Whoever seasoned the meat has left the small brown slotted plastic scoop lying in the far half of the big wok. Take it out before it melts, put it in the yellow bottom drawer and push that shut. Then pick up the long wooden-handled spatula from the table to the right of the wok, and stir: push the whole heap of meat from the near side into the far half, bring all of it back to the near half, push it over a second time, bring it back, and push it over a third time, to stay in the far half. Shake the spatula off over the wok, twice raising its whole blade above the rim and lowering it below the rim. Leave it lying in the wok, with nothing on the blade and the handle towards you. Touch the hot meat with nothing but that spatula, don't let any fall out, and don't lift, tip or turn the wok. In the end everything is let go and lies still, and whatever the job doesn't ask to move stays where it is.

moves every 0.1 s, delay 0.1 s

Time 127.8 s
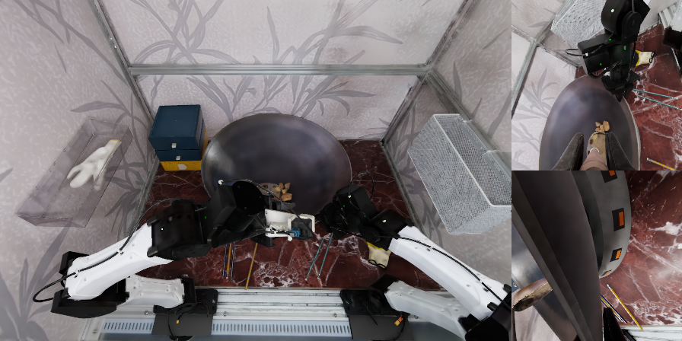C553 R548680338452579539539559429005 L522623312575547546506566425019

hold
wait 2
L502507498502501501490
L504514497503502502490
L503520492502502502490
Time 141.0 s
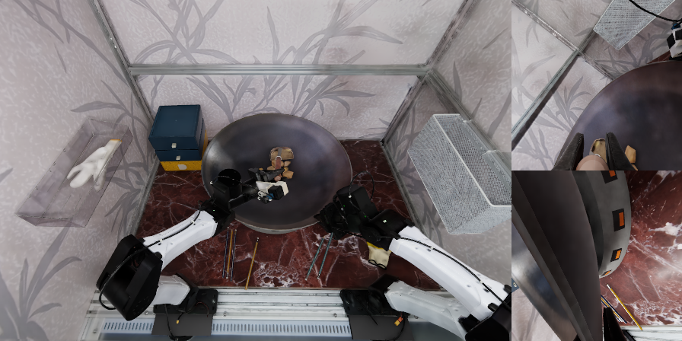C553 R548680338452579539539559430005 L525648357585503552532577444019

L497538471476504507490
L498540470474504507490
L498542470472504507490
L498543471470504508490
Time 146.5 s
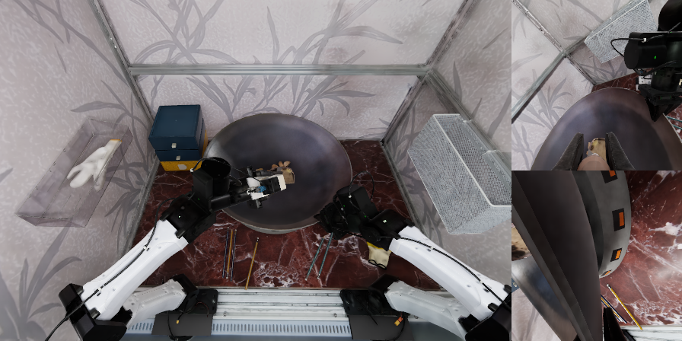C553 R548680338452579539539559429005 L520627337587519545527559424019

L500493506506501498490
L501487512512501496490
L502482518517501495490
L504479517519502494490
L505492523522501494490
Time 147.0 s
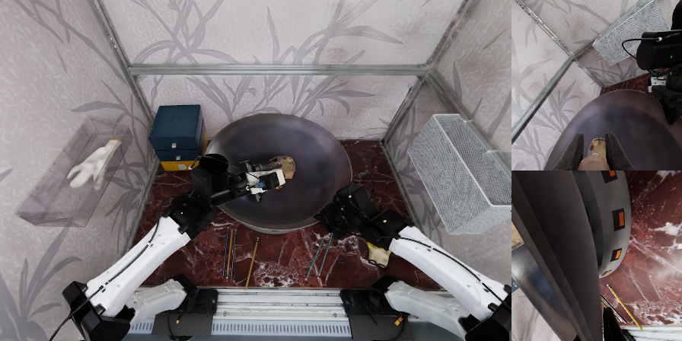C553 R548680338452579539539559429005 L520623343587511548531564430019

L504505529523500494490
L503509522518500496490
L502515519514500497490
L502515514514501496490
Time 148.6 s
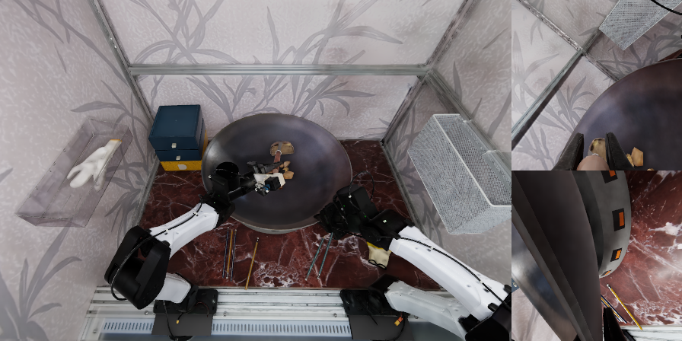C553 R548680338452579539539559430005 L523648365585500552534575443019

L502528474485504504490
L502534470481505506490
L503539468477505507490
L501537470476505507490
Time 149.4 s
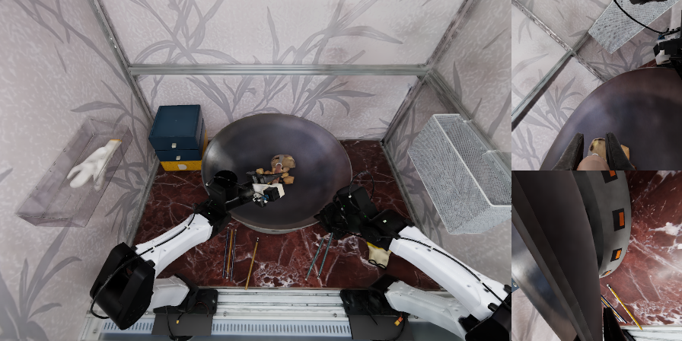C553 R548680338452579539539559430005 L523650353587507548530570436019

L499530470474504507490
L499529470474505507490
L499527470474505507490
L500524470474505507490
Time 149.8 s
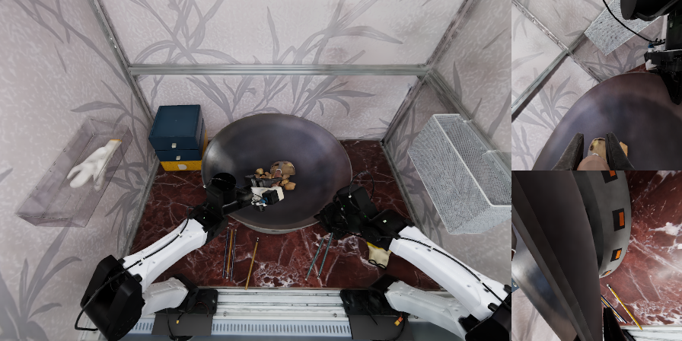C553 R548680338452579539539559430005 L522648348588510547529568432019

L500520470474505506490
L499519470475504506490
L498519469476504506490
L499517467477504505490
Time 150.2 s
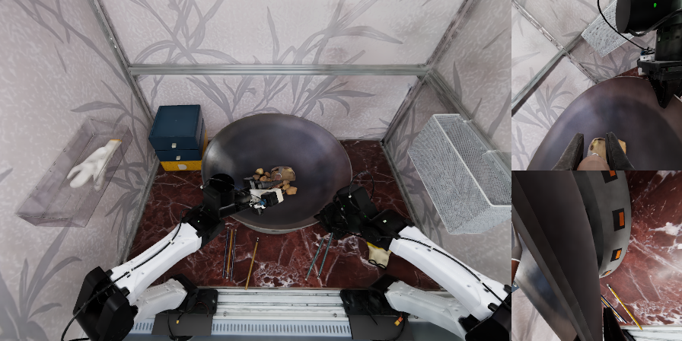C553 R548680338452579539539559430005 L521646343588512546528564429019

L499514466478504504490
L501511468480505503490
L502508470482506502490
L502504479484505502490
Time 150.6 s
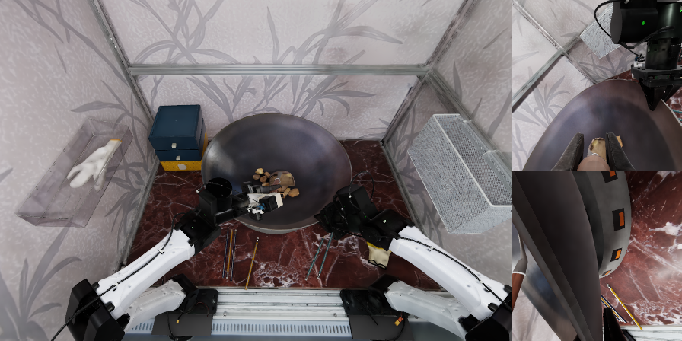C553 R548680338452579539539559430005 L520643338588514546528562427019

L501501485486504502490
L499492492488503501490
L497483497492502501490
L495467502493502501490
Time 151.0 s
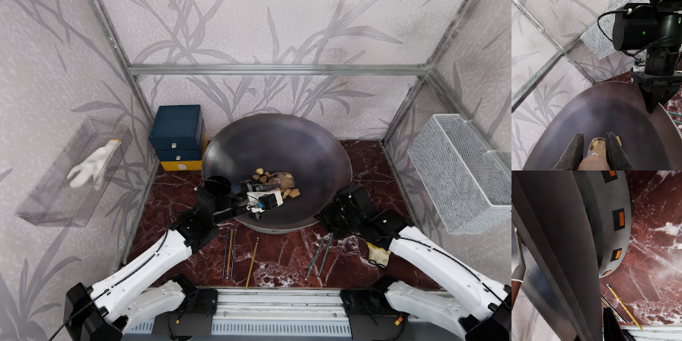C553 R548680338452579539539559430005 L520639337588515546529560426019

L493454505494502501490
L494465503495502501490
L496484497496502501490
L499507493494503503490
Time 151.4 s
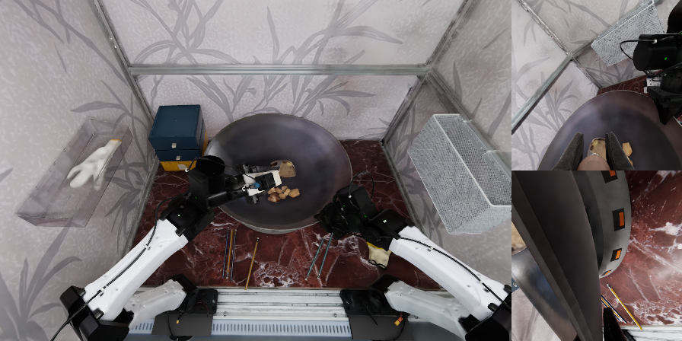C553 R548680338452579539539559430005 L518624340588512547531560426019

L500516493492503504490
L500513494494503503490
L500509495495502502490
L500507496496502502490
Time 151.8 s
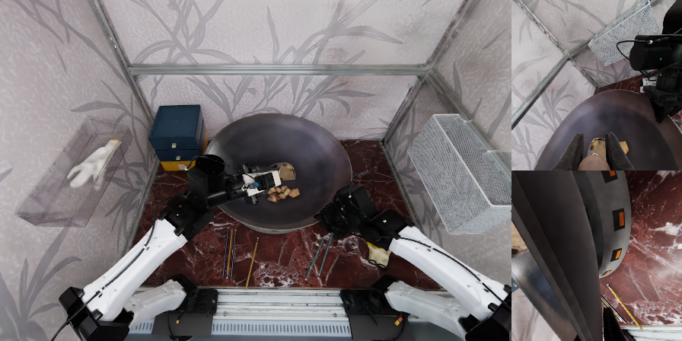C553 R548680338452579539539559430005 L518625339588515545528558424019

L500504498497501501490
L500502499
hold
L499498500
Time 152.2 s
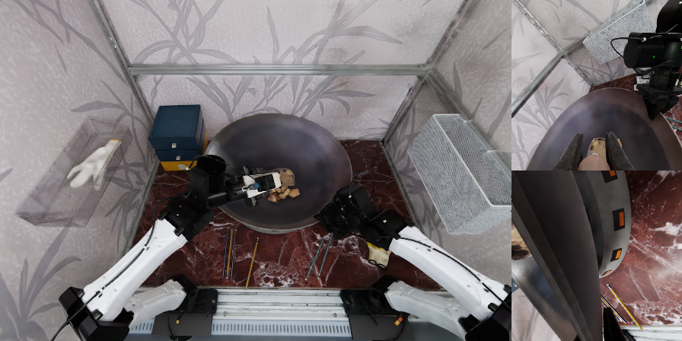C553 R548680338452579539539559430005 L518627338588518543526556421019

L499498501
L500498501
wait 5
L504502510506495504490
L507506520511491507490
L511510526513489510490
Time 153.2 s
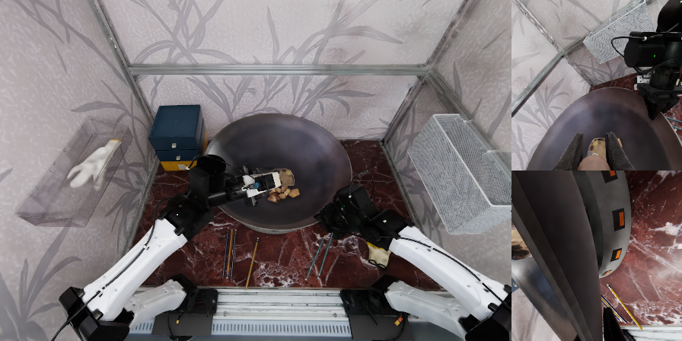C553 R548680338452579539539559430005 L518628339588519544527557422019

L514509528514489511490
L514506527515489510490
L514501526517489509490
L514499525517490509490
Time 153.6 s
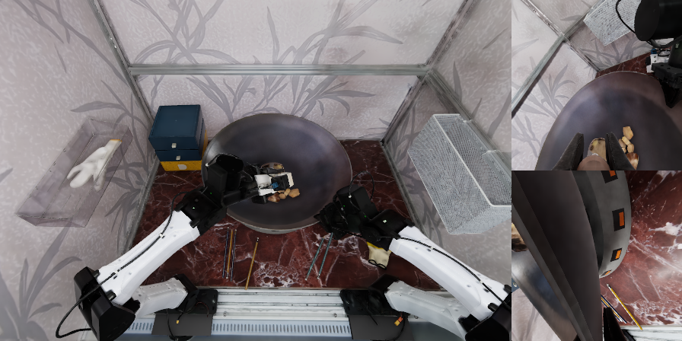C553 R548680338452579539539559430005 L522636347580527553526565429019

L514498525517490509490
L515496524517491508490
L516496523517492506490
L511507522513495505490
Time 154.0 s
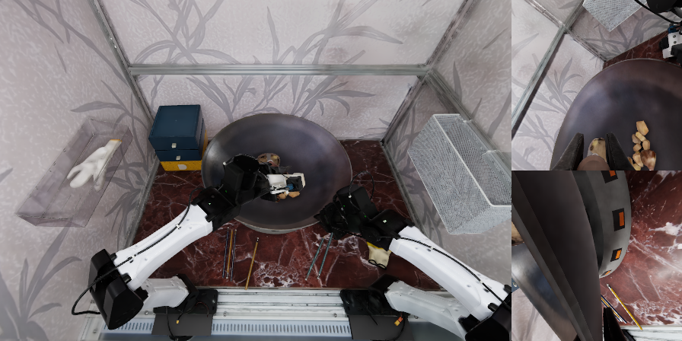C553 R548680338452579539539559430005 L527640354574528561523574437019

L505517522510497504490
L500515517507498503490
L499517513506499502490
L498516511505499500490
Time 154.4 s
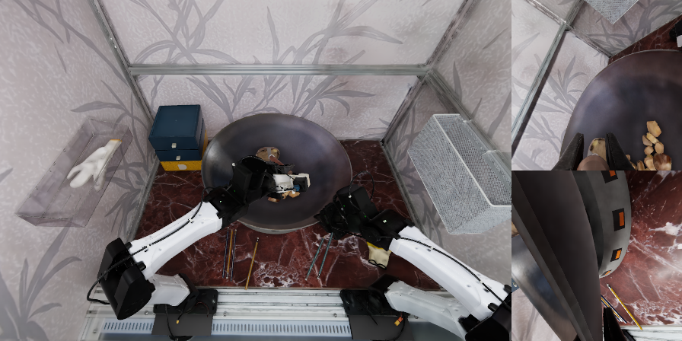C553 R548680338452579539539559430005 L529645359571527565522579443019

L497518508503499500490
L497522506500498501490
L498522497496499502490
L500523490493499502490
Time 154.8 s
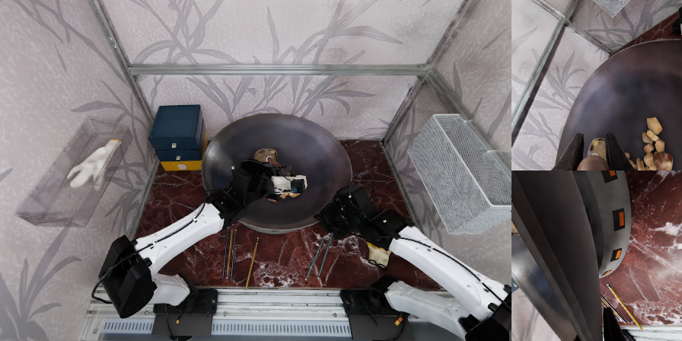C553 R548680338452579539539559430005 L528649361571527565522579443019

L501523484491499502490
L500523480489499502490
L500526474486500503490
L498529472484499504490
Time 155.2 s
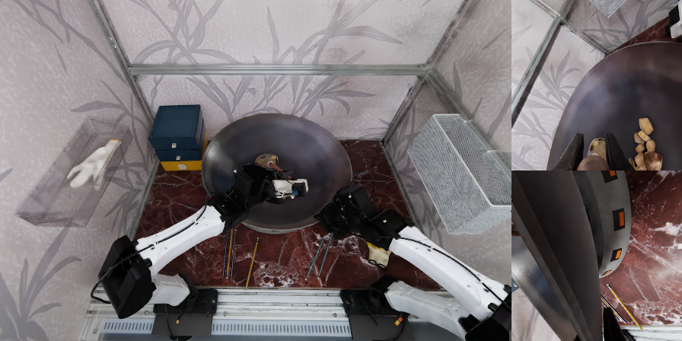C553 R548680338452579539539559430005 L529651358571529564523577440019

L497526472484499504490
L497524473484498505490
L497522473483498505490
L498519473483498504490
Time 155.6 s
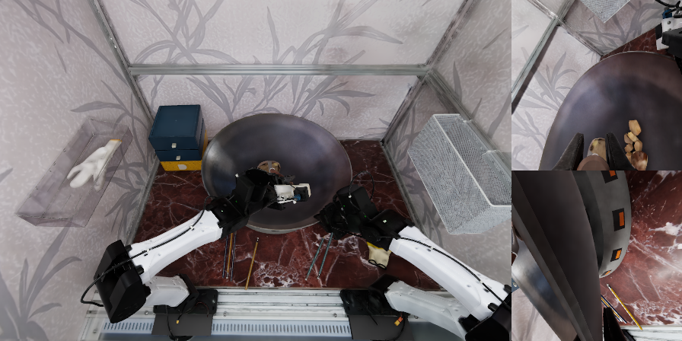C553 R548680338452579539539559430005 L530651352572531563524574437019

L498514473482499503490
L499511472482499503490
L500507470482499502490
L500506469483499501490
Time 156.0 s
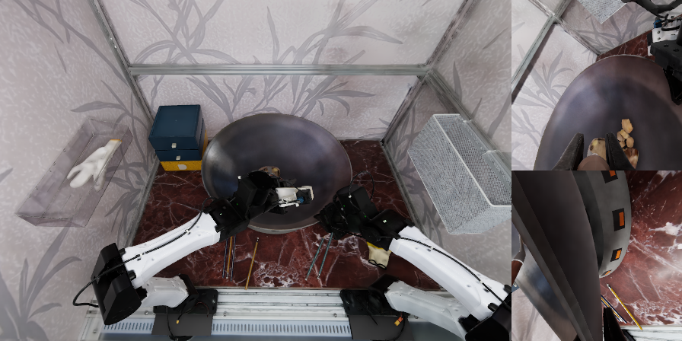C553 R548680338452579539539559430005 L531649347571534562525570433019

L500503468485499501490
L501501468486500500490
L503499470487501499490
L504497473489502499490
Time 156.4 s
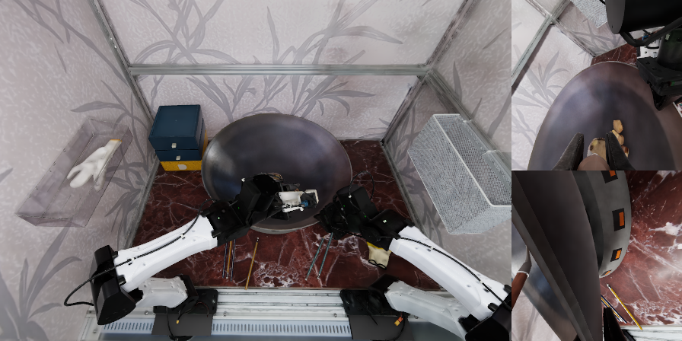C553 R548680338452579539539559430005 L532645340571537560525567430019

L502496481491501499490
L500494487492500499490
L499487494493500500490
L498480499495499500490
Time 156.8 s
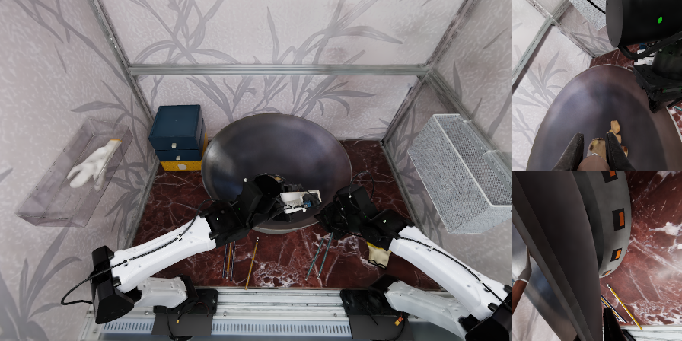C553 R548680338452579539539559430005 L532642338570537560527565429019

L500464504496499501490
L502454508497499501490
L497467491498502503490
L489489475499504506490
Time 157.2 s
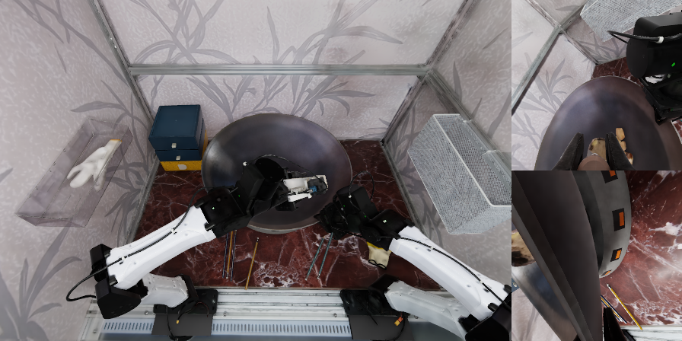C553 R548680338452579539539559430005 L535624339573533560530563429019

L484511464498506510490
L483514457499507511490
L483512460501506510490
L483511466502504509490
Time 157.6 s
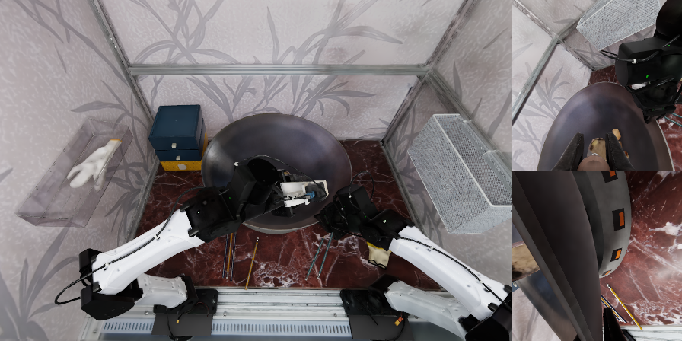C553 R548680338452579539539559430005 L532622328576536554523563426019

L485512475502502509490
L487512482502500509490
L489513487501500509490
L490511489501500508490
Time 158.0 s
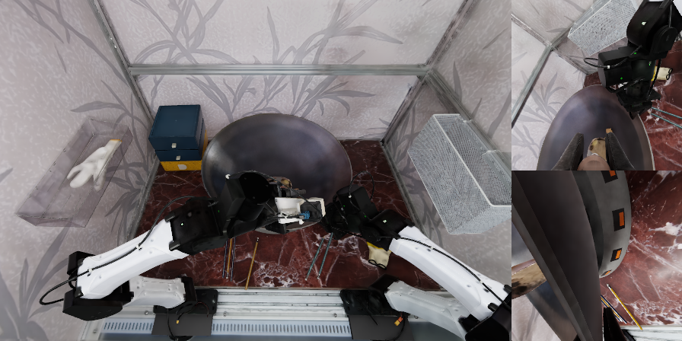C553 R548680338452579539539559430005 L530622318579537549516564425019

L490507491501499507490
L490502491502499505490
L490499492502499504490
L489496493502499503490
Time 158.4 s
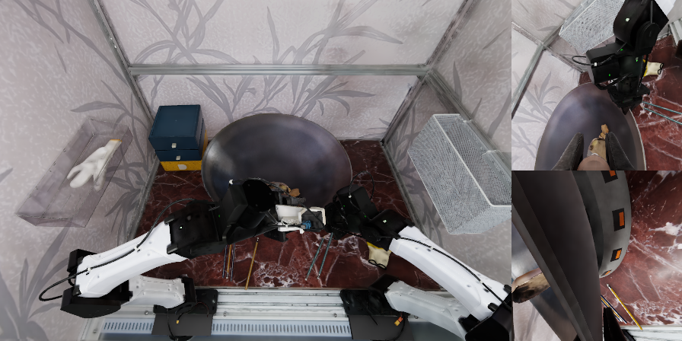C553 R548680338452579539539559430005 L529624315578541548512565425019

L489496493502498503490
L490497494502498503490
L491499497501498503490
L491501501501497503490
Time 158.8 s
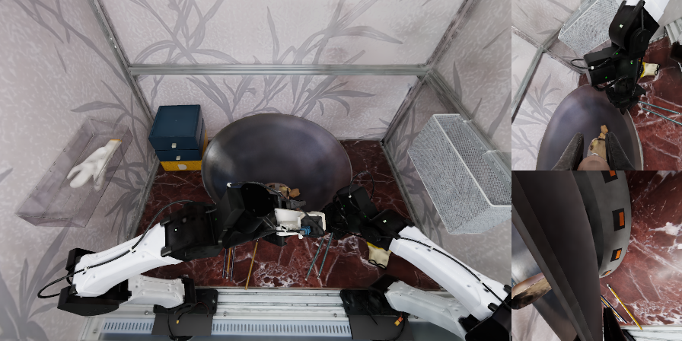C553 R548680338452579539539559430005 L528622312579540547511565425019

L491502502501497503490
L492502502501497503490
L492502502501497503490
L493501501501498502490
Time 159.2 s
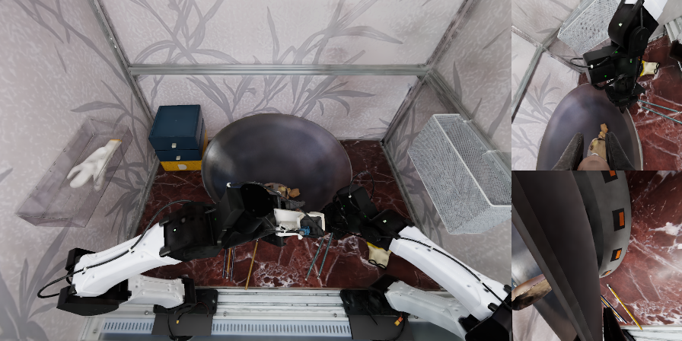C553 R548680338452579539539559430005 L527622313577542548511565425019

L495500500
L498500500
hold
hold
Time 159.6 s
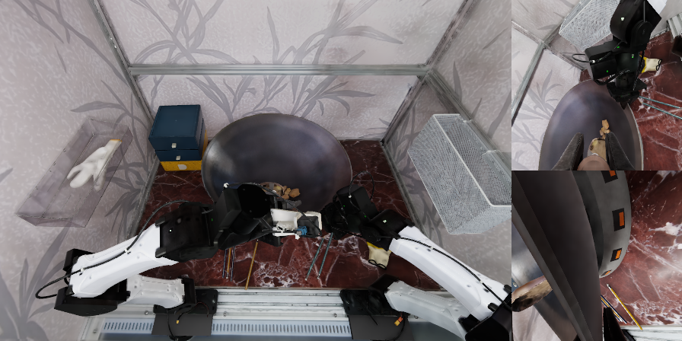C553 R548680338452579539539559430005 L526622313576542549512566426019

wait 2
L505506490499499500490
L509512481498498500490
L507520478497497499490
L502528483497495500490
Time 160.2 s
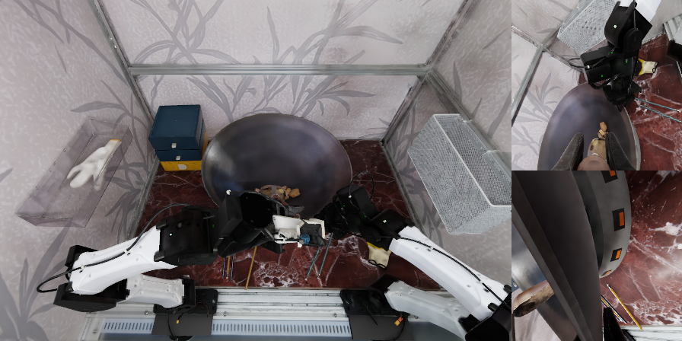C553 R548680338452579539539559430005 L527622308578541547510566425019

L499529492498494502490
L499522495500495502490
L500518501502496501490
L500522503503498501490
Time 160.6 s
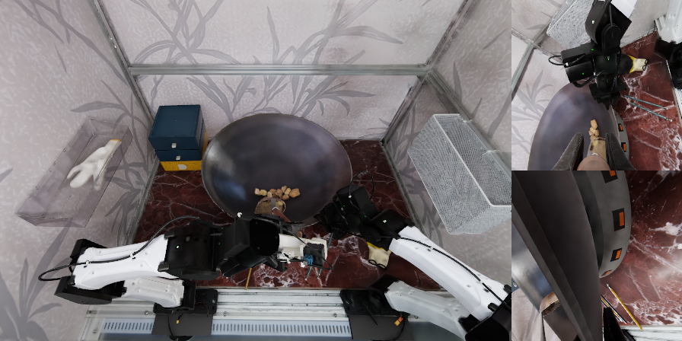C553 R548680338452579539539559430005 L528630303576544548510565425019

L499527508504499500490
L498530510504500499490
L497536514506501499490
L497539518507502498490
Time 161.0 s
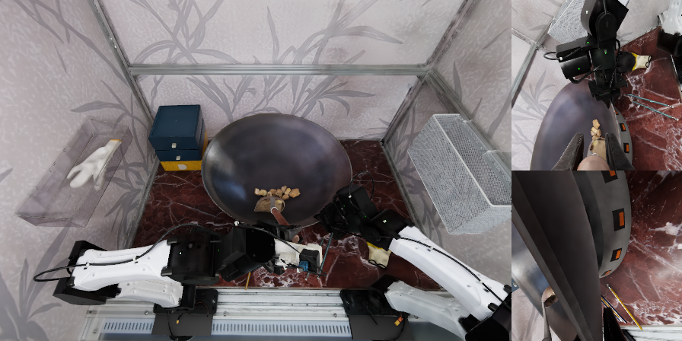C553 R548680338452579539539559430005 L527636304576540550511569428019

L498541520508502499490
L499539520508503499490
L500538521509503499490
L499538522510503500490
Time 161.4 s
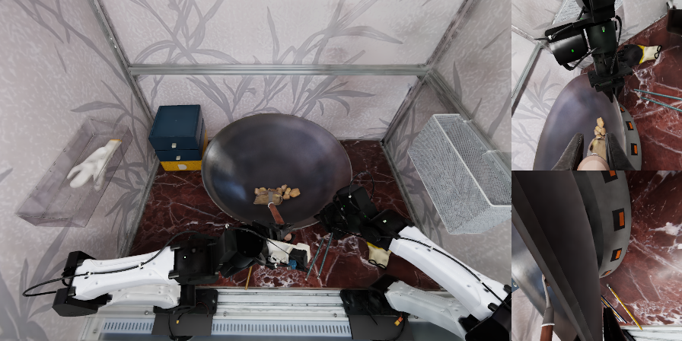C553 R548680338452579539539559430005 L525646311578534553512574434019

L499538522511503501490
L498538523512503503490
L498534525512503503490
L497530527511502503490
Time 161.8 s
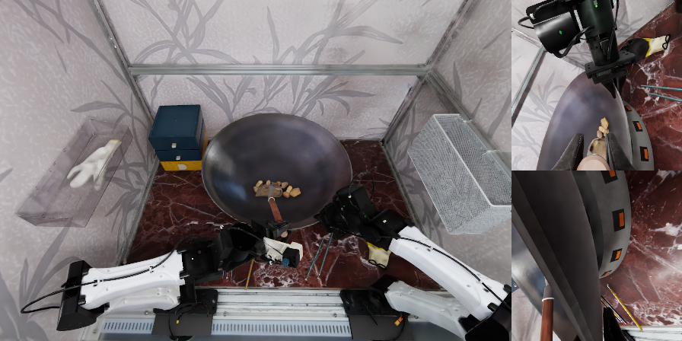C553 R548680338452579539539559430005 L524656318579528554512580442019

L497527528510503504490
L497527529510502506490
L495523534508501509490
L493519538507500511490
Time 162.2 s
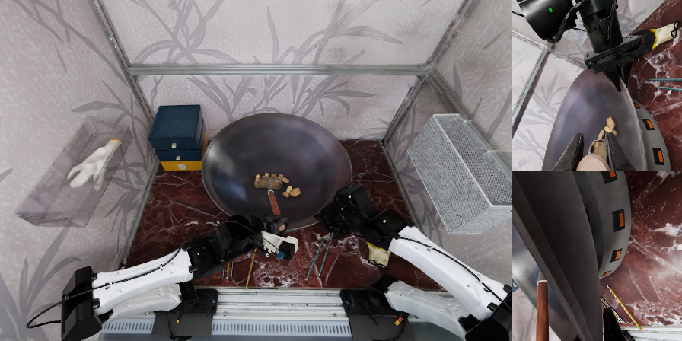C553 R549680338453579539540559430005 L524660326581524553510584446019

L491515540505498511490
L489513540504495511490
L490511533504493510490
L491508528505493509490
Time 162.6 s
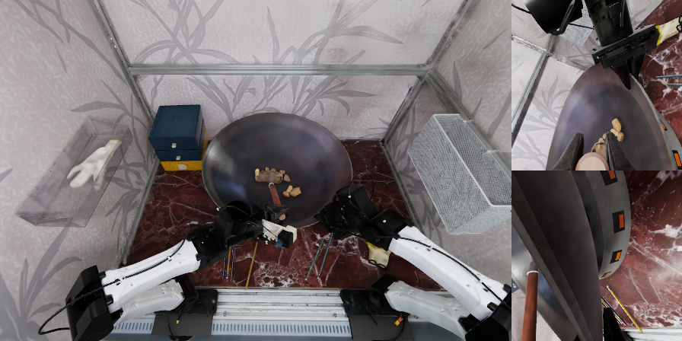C553 R549680338453579540540559430005 L525659332583525550507584446019

L493498522505492505490
L495486518505492502490
L496471512506492499490
L498456506506492497490
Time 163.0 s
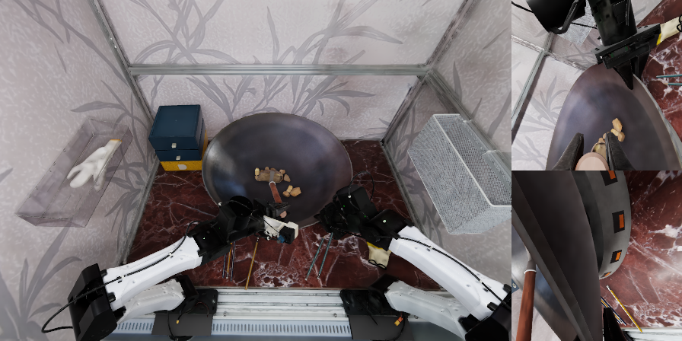C553 R549680338453579540540559430005 L525657333582528550506583445019

L498461505506493496490
L497471505506495496490
L496486504504497498490
L497494503502498499490
